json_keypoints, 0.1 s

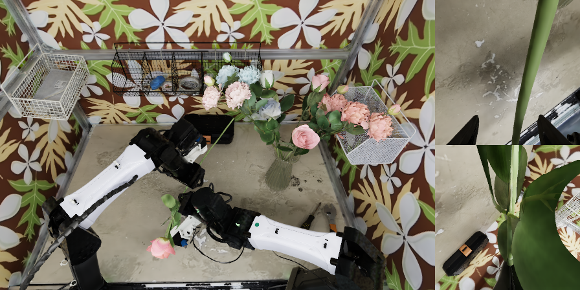R 241 45 217, 62 65 -45, -7 61 79, 2. L 296 15 232, 15 -30 -94, -57 -81 17, 64. Camera -97 -56 899, 62 -1 -78, -2 -100 0
{"right": {"points": [167.2, -32.4, 271.4, 242.1, 38.3, 208.8, 240.7, 51.8, 226.1]}, "left": {"points": [278.2, 50.8, 345.5, 272.5, -19.0, 239.4, 320.2, 48.6, 225.5]}}

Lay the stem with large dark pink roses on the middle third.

{"right": {"points": [166.5, -31.4, 271.7, 241.6, 40.0, 210.4, 240.2, 52.2, 226.2]}, "left": {"points": [275.9, 53.5, 345.6, 270.2, -16.5, 239.7, 317.9, 50.6, 225.7]}}
